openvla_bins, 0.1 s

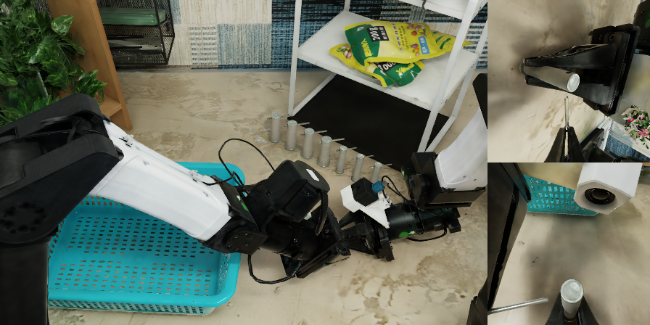R 151 126 834, -93 27 24, -3 -72 69, 13. L 153 140 766, 73 31 61, 65 -60 -47, 5. Camera 713, -2 -69 -72

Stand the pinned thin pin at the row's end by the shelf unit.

128 128 128 128 128 128 0 128 128 129 128 128 128 0
